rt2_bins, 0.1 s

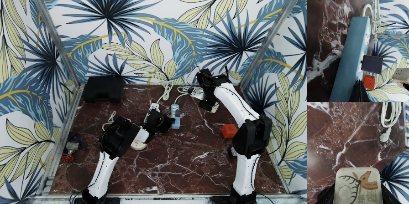R 442 -240 173, 29 -29 -91, 75 -52 40, 57. L 428 -63 38, 55 -76 -35, 21 -28 94, 0. Camera -112 78 890, 62 -3 -78, -1 -100 2

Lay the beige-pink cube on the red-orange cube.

0 123 118 126 113 142 141 208 128 128 128 128 128 128 255
